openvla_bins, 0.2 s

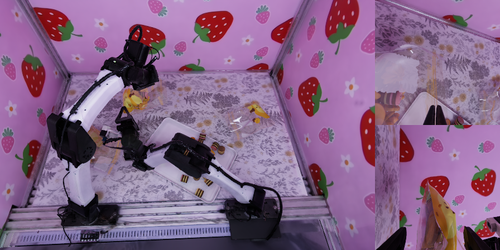R -255 -47 942, -20 -87 44, -9 -43 -90, 68. L -140 -179 898, 24 -7 97, 92 -30 -24, 2. Camera 913, 2 -54 -84

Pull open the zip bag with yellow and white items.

135 141 111 126 127 126 187 128 128 128 128 128 128 0
